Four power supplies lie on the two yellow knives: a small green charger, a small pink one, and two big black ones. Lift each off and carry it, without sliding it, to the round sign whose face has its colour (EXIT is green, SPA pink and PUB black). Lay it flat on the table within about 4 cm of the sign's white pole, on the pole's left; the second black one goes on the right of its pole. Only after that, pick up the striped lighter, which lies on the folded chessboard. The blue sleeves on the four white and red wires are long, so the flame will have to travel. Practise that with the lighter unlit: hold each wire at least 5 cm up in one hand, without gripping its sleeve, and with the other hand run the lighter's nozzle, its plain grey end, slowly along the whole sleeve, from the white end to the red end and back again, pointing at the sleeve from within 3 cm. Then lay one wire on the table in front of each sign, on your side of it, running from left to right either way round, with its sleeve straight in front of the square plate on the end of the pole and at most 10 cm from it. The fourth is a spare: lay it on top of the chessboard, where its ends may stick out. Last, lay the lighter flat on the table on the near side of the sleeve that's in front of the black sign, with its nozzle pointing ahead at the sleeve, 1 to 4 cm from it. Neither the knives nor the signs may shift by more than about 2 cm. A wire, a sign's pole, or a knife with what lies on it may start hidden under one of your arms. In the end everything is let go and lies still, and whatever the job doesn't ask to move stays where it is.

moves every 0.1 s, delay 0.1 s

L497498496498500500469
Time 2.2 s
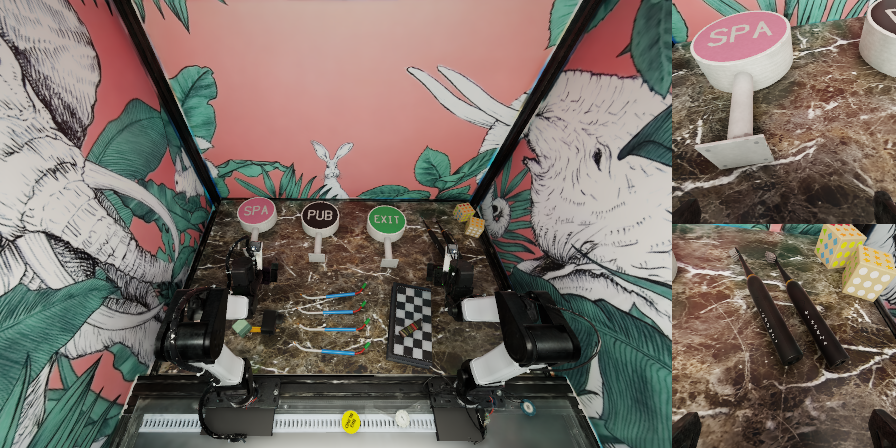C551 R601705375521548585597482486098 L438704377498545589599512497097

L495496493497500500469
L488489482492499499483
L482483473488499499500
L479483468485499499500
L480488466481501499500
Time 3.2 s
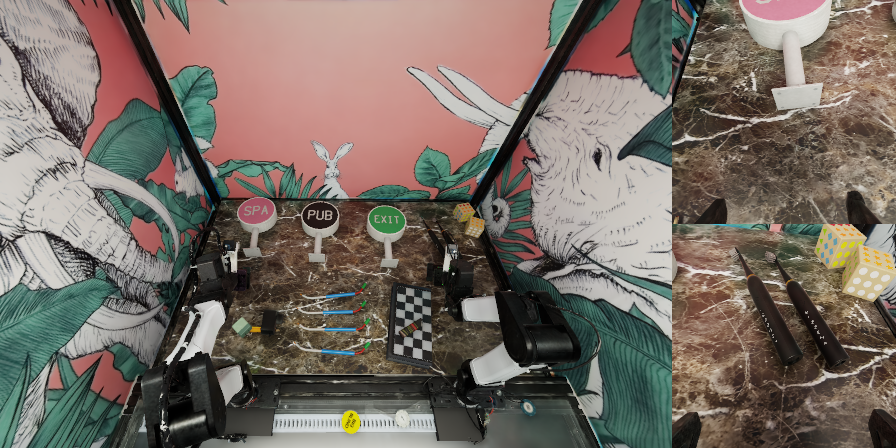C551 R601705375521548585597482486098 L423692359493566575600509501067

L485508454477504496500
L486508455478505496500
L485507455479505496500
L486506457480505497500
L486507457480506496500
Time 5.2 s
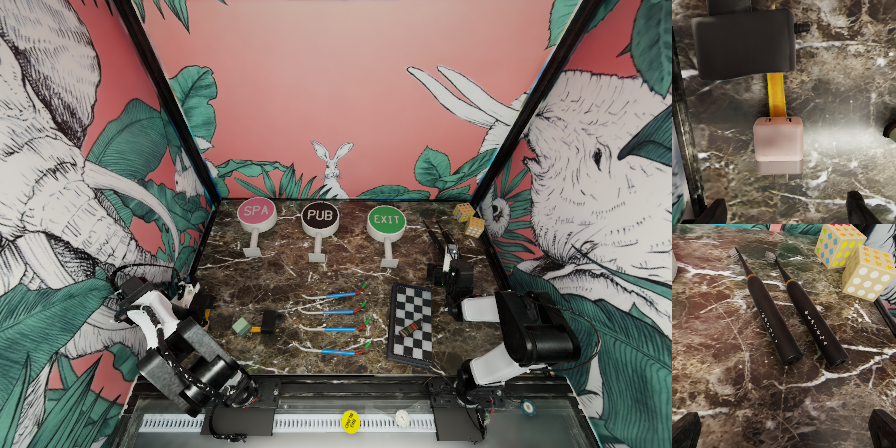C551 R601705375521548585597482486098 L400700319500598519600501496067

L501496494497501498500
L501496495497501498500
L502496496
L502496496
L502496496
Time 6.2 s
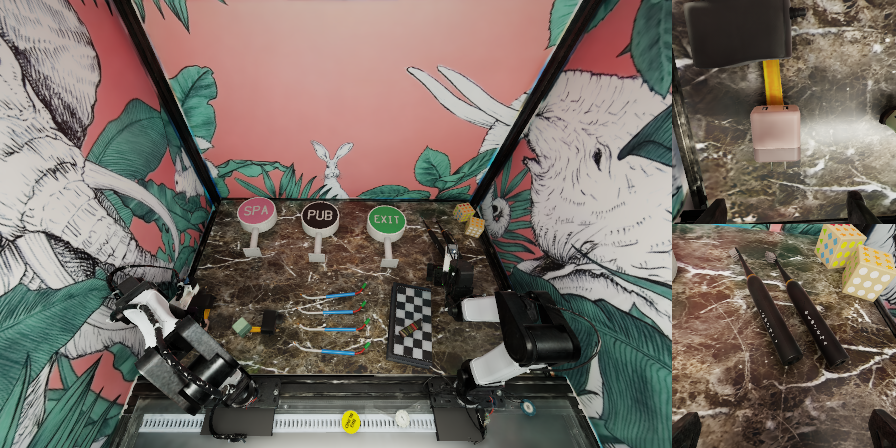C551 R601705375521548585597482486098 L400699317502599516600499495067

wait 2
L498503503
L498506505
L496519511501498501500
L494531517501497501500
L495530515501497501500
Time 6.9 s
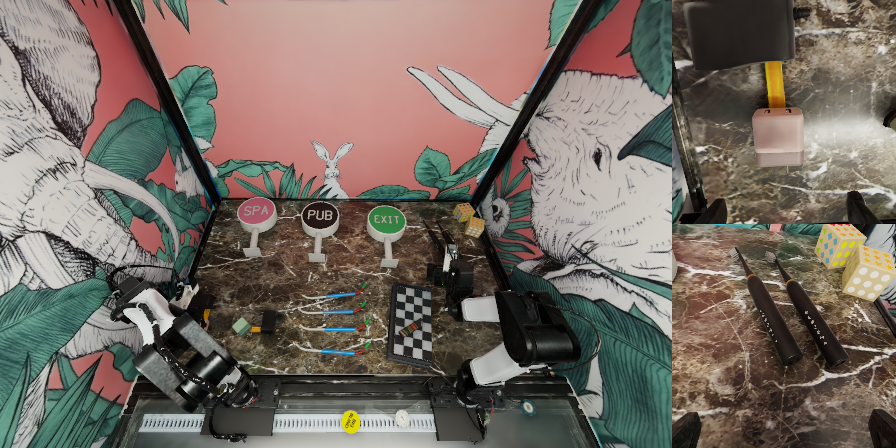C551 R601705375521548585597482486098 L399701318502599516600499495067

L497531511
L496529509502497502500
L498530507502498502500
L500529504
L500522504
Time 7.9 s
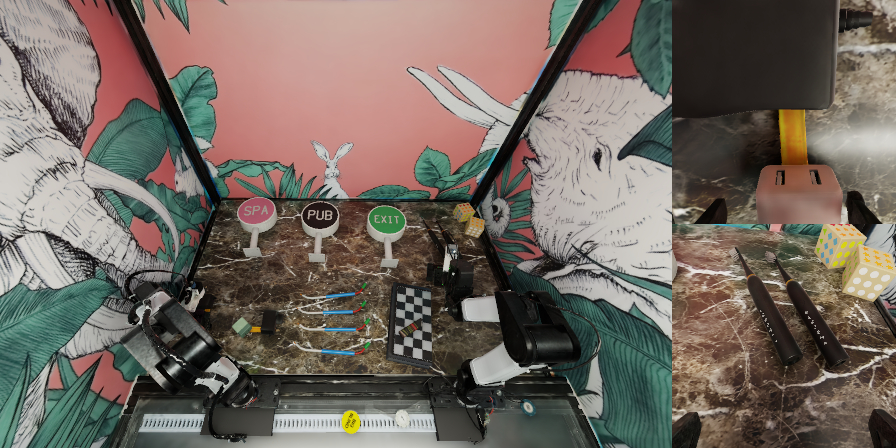C551 R601705375521548585597482486098 L397715322500598518600500497067

L506507498499499498460
L506507498499499498460
L505506499499499499460
L504505499499499499460
L505505498499499498460
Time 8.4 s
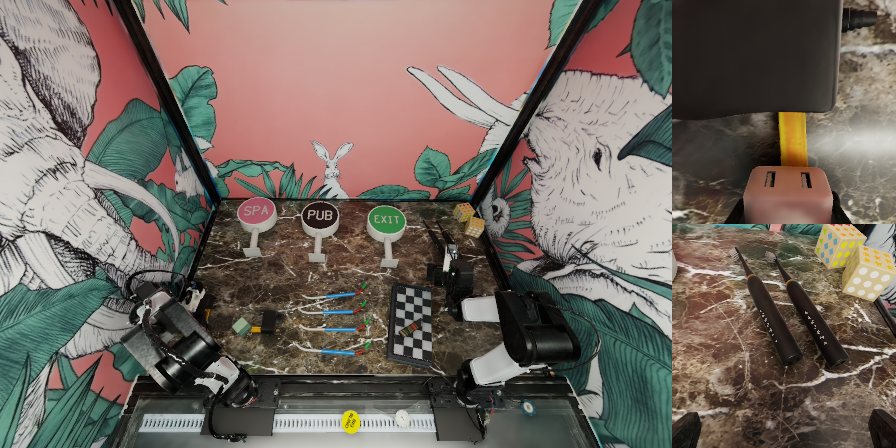C551 R601705375521548585597482486098 L397716322500599517600501497041

L506505498500499498460
L506500498
L506495498
L505477498
L505460499
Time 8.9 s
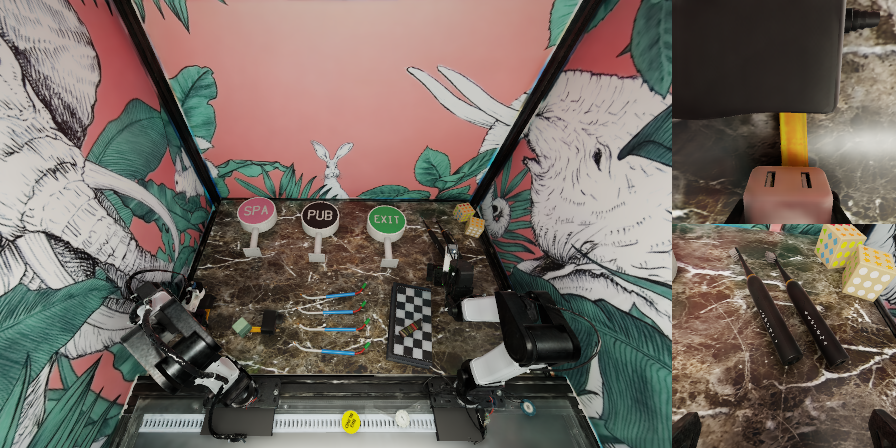C551 R601705375521548585597482486098 L397716322500599517600500498041

L506444510
L505436523
L510454533
L513473535500497498490
L514490535498495496490
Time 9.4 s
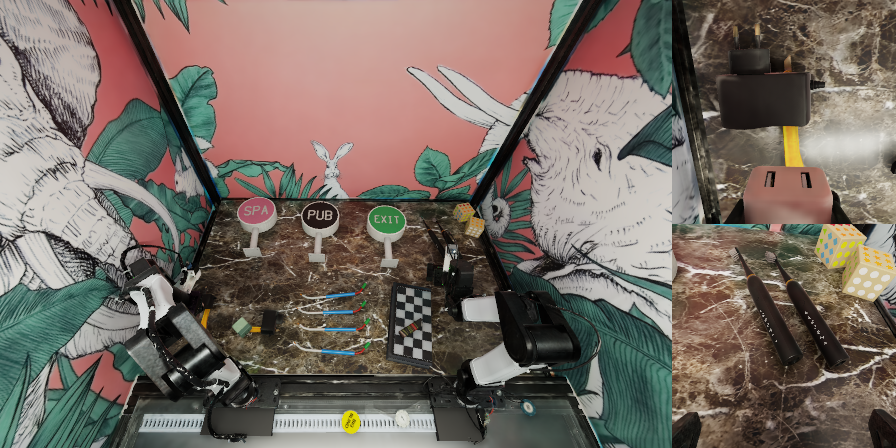C551 R601705375521548585597482486098 L399698333499598520600502495041

L510495537498494497490
L506491541500493499490
L504488544502494501490
L503487545503494502490
L504489545503494501490
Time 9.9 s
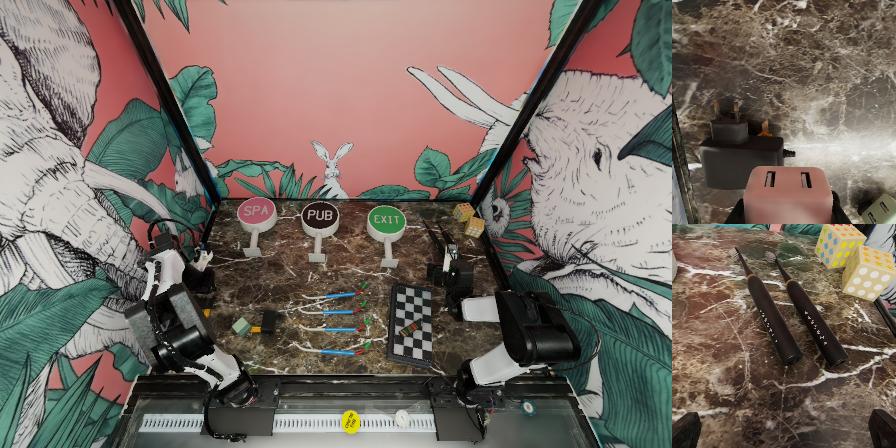C551 R601705375521548585597482486098 L403698349502599517600498498041

L504490545502494501490
L503490546502494501490
L504489546502495501490
L504489544502495501490
L505490543502495501490
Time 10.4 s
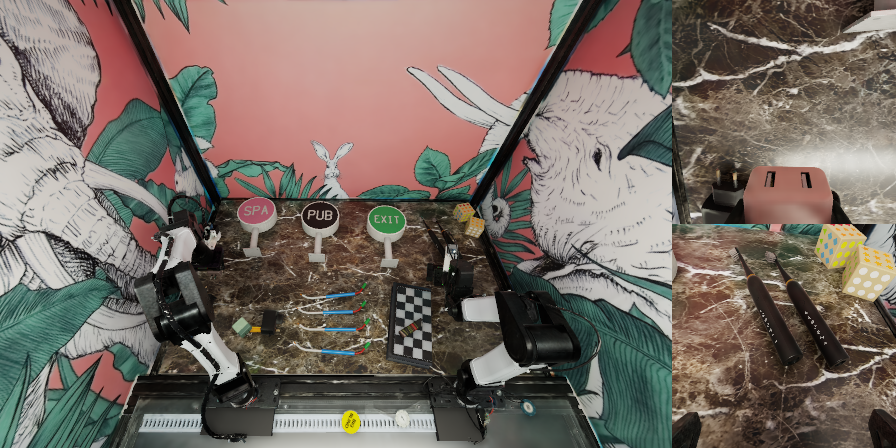C551 R601705375521548585597482486098 L406697367501598519600499501041

L505492543501495501490
L505492543501496501490
L505493543501496501490
L506493542501496501490
L506493540501496501490
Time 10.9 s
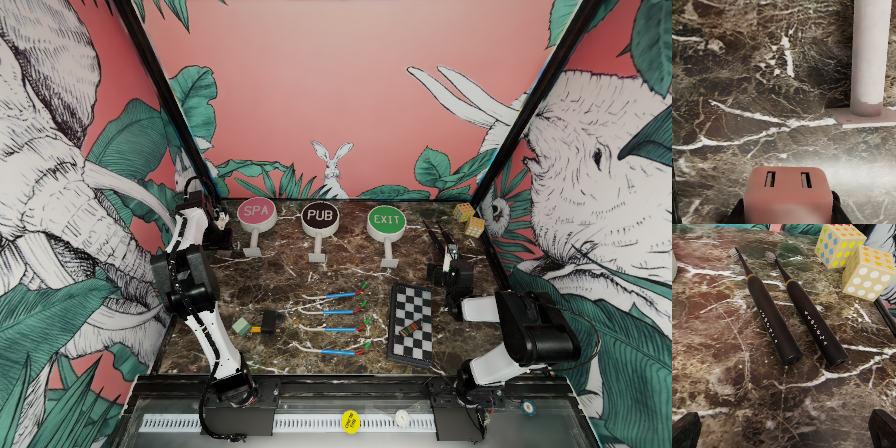C551 R601705375521548585597482486098 L409696386500598520600499504041

L503494526500496500490
L502495522500497500490
L501494519500497500490
L502494521
L502495520
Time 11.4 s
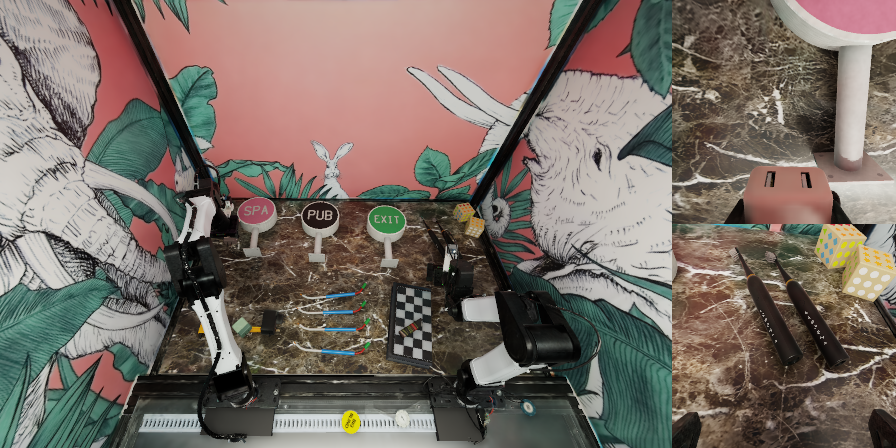C551 R601705375521548585597482486098 L410695397500598521600498507041

L503496515
L502496512499498501490
L501496509
L500496506
L500496505
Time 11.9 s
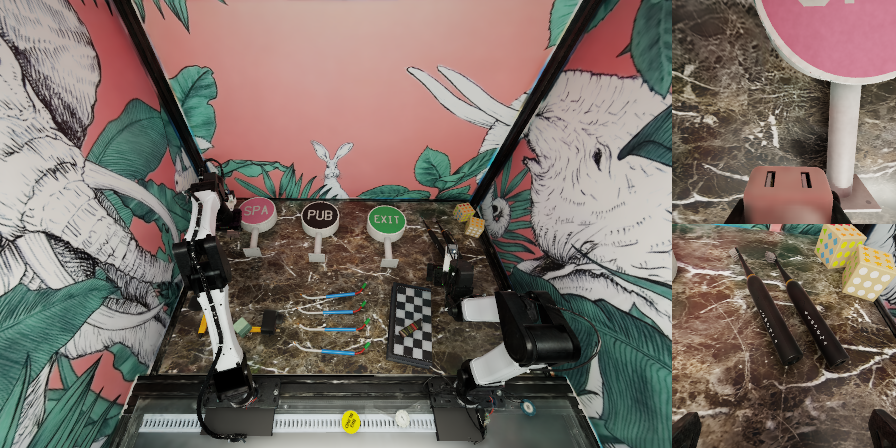C551 R601705375521548585597482486098 L411695403500598521600498508041

L499497506
L499497509
L500497507
L500497504
L500497501
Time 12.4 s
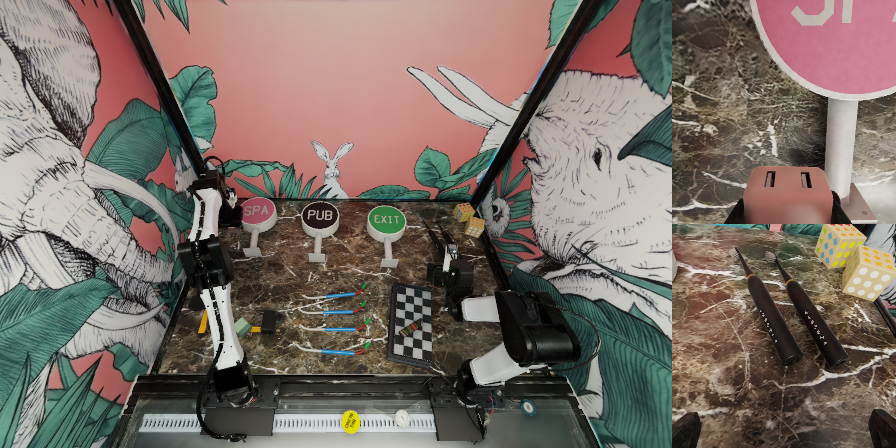C551 R601705375521548585597482486098 L412695405500598520600498508041

L498496501
L498497501
L498497502
L498497502
L499498502
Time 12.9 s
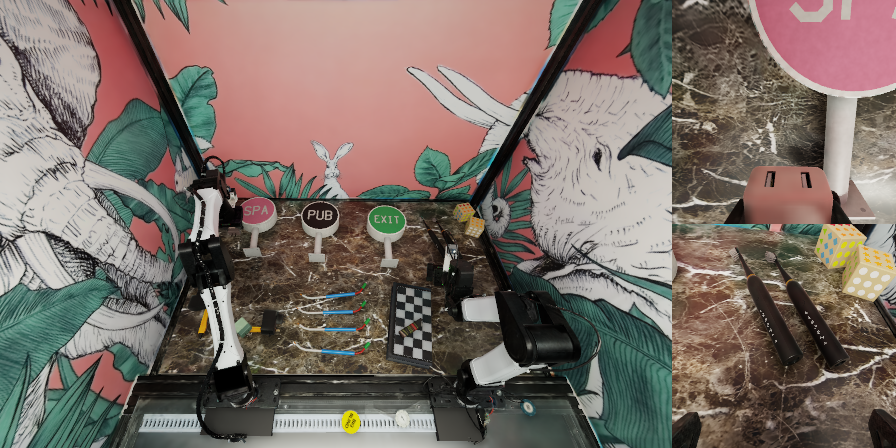C551 R601705375521548585597482486098 L412695405499598520600499509041

hold
hold
hold
hold
hold
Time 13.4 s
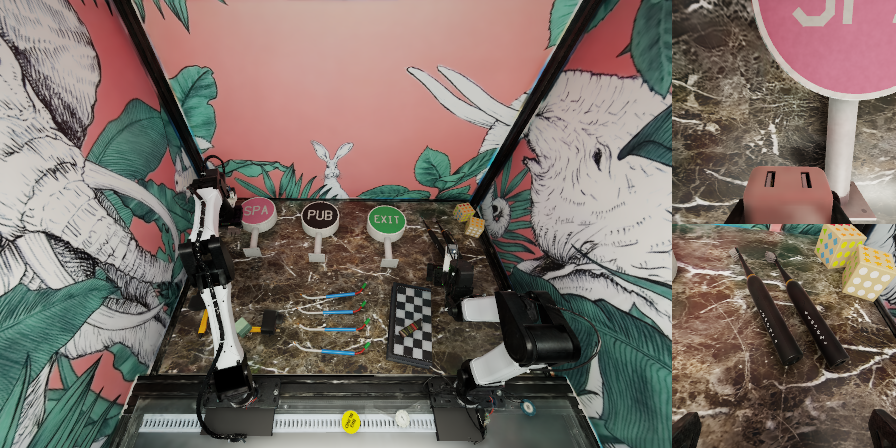C551 R601705375521548585597482486098 L411695405499598520600499509041

hold
L499503500
L499507500
L498522500
L497536500
L496529501501500500490
L495521506503500501490
L495520510504501502490
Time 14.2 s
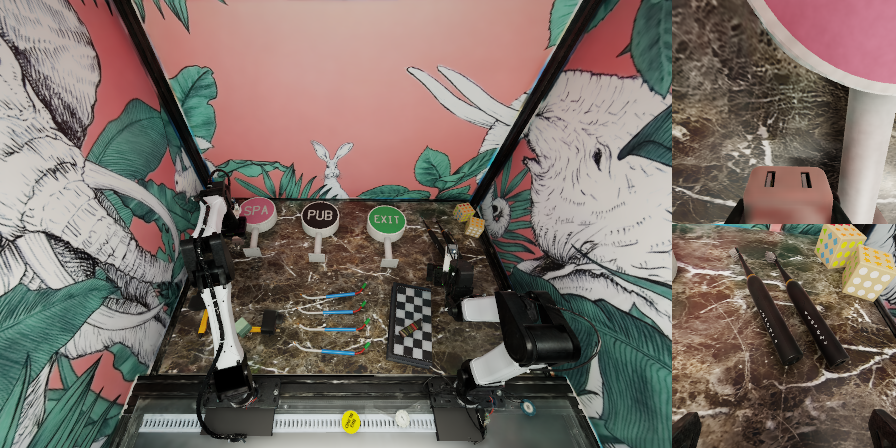C551 R601705375521548585597482486098 L412708403500599514600498509041

L497523506
L498527501
L497526501
L497521501
L497516501
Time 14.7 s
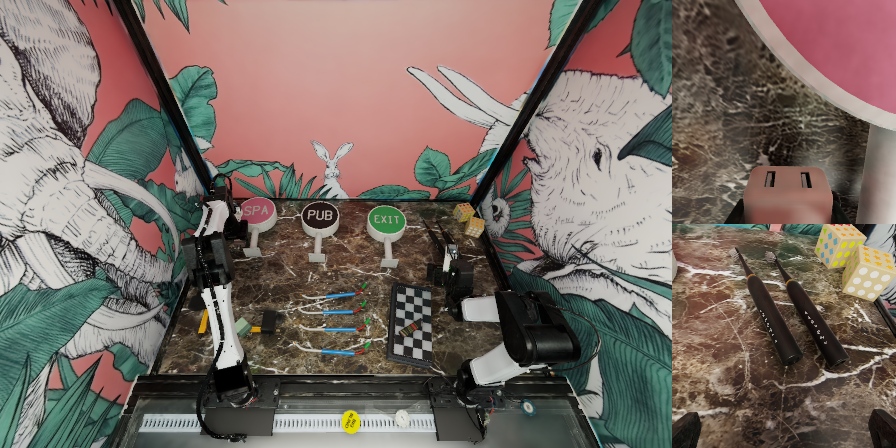C551 R601705375521548585597482486098 L411715405499599516600499509041

L498510500
L498507499
L498506498
L498506497
L498506497
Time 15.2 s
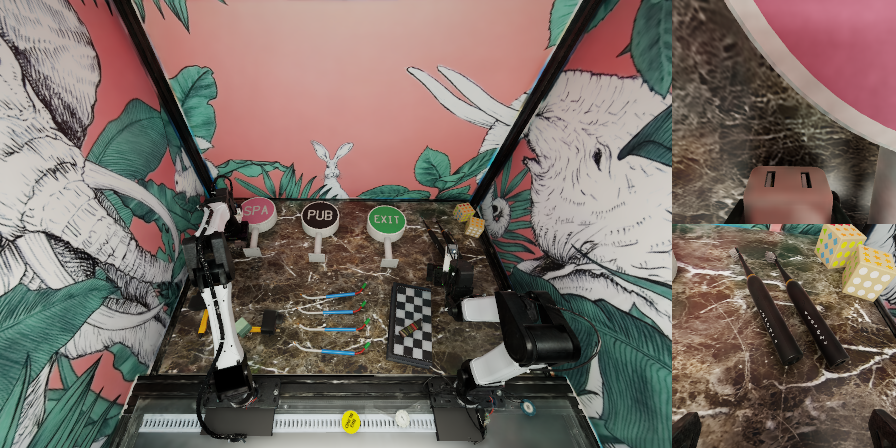C551 R601705375521548585597482486098 L411717405499598517600499509041

L499506497
L499505497498501500514
L499503498499501500511
L499501499499501500510
hold
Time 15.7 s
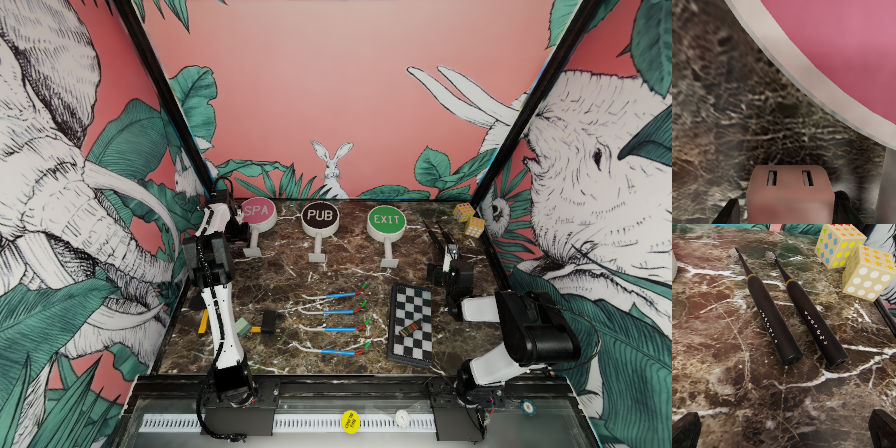C551 R601705375521548585597482486098 L411718405499599516600499508052

hold
hold
L500496500
L500491501
L499477503
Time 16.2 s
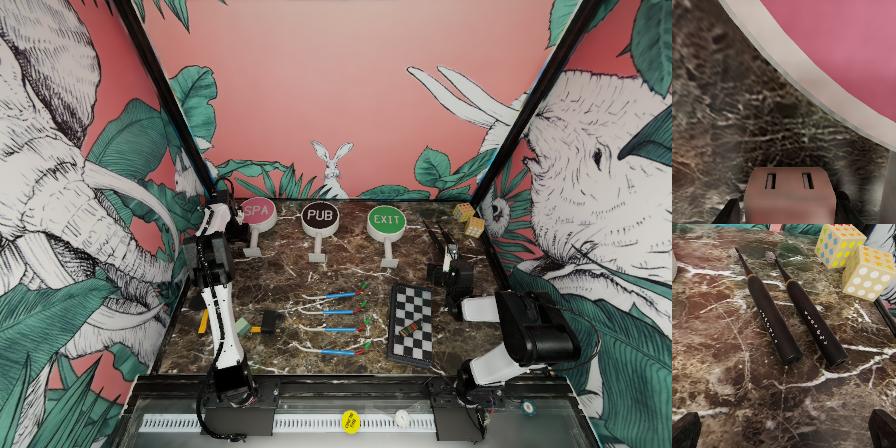C551 R601705375521548585597482486098 L411718405499599516600499508052

L499465503502499500500
L500453502504499500500
L501446498504499500500
L501449496503500499500
L501449498505500500500
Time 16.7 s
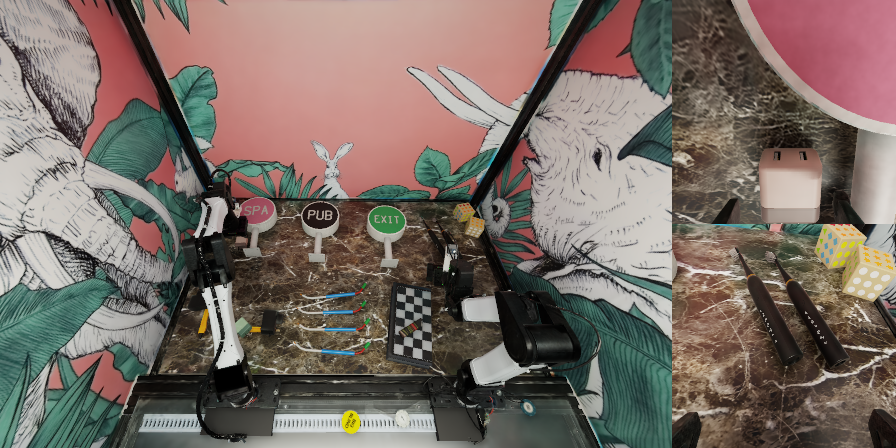C551 R601705375521548585597482486098 L411707406499599517600500508052

L501461497504500500500
L501473495
L501476496503499500500
L500475499504499500500
L500475501505499500500
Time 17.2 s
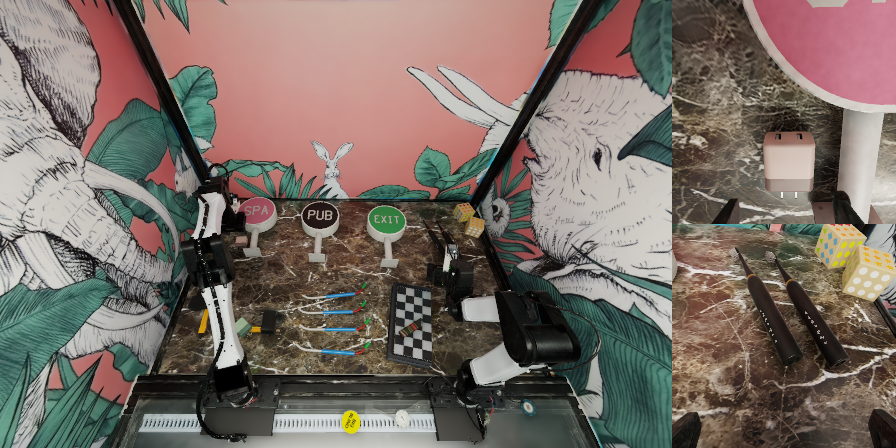C551 R601705375521548585597482486098 L411704405499599517600500507052

L500475501505499500500
L500476502505499500500
L499480502505499500500
L499488502503500500500
hold
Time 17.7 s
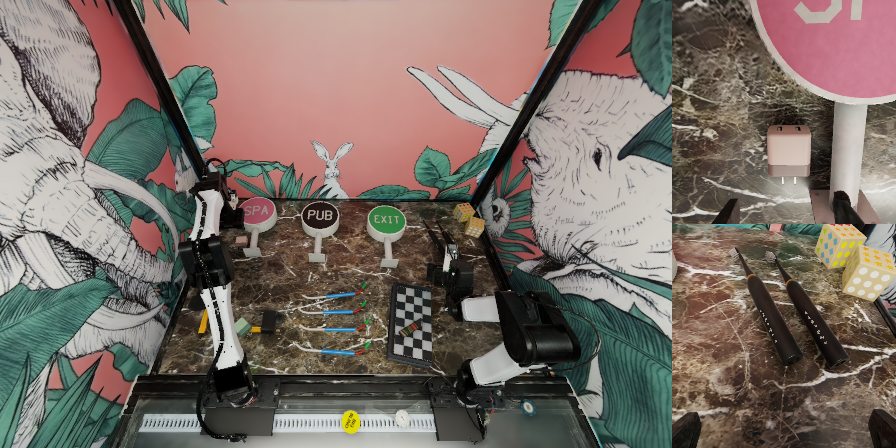C551 R601705375521548585597482486098 L411696405498598521600501508052

L500506500
L501508499
L501508500
L501508500
L501508500
L500508500
L500508500
L500507500
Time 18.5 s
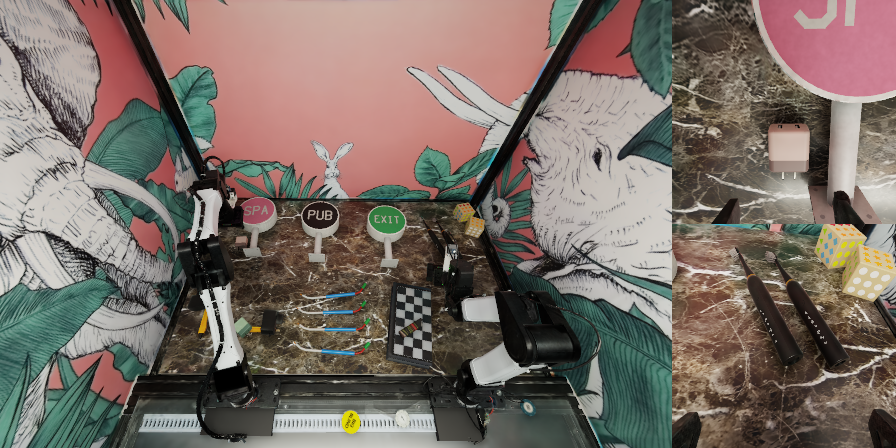C551 R601705375521548585597482486098 L411695405498598522600500508052

L500507500
L500507500
L500506500
L500503500
hold
hold
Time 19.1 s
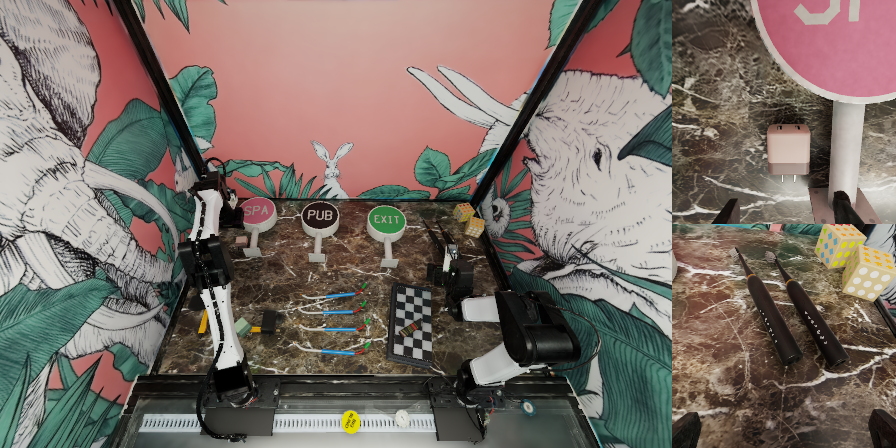C551 R601705375521548585597482486098 L411697405499598521600500508052

hold
L499501496500497500512
L498501492500495500512
L496499482500488500507
L493486477503482501500
L489472475506476503500
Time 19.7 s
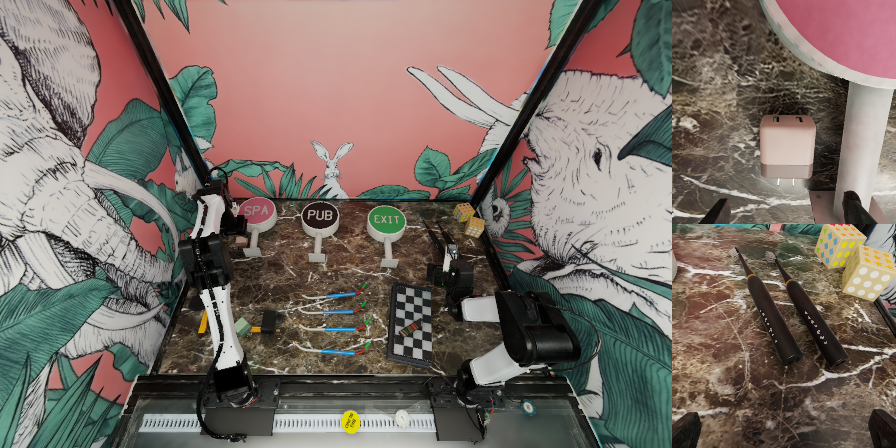C551 R601705375521548585597482486098 L412707398501599511599497515063

L487465477509473504500
L485468477509471505500
L485476473506471504500
L486481472505470504500
L486483471504470504500
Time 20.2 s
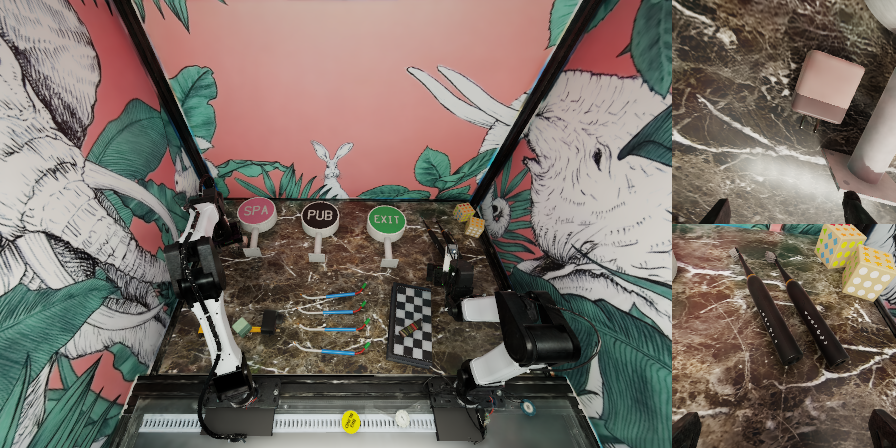C551 R601705375521548585597482486098 L410703387496599512591498542063

L486482469504470504500
L486480469504470505500
L485481468504470505500
L485482468504470505500
L486484467504470504500
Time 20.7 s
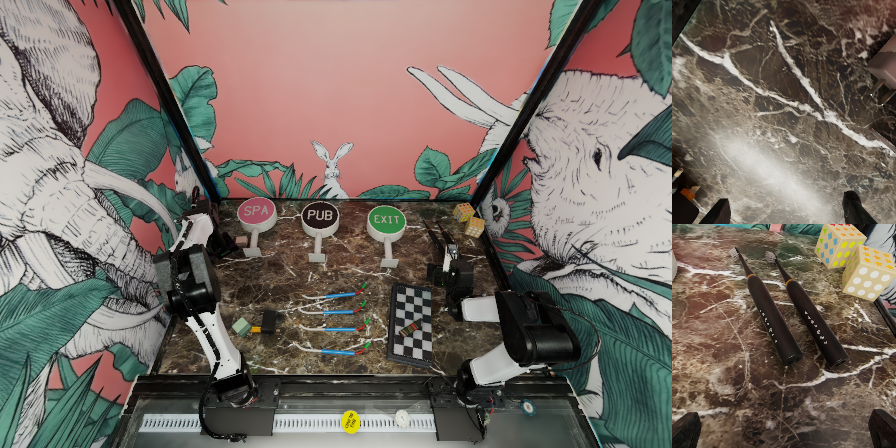C551 R601705375521548585597482486098 L407703374491599508572500570063

L486485466503471504500
L486486466503471504500
L486487466503471504500
L487487465502471504500
L488487466502472504500
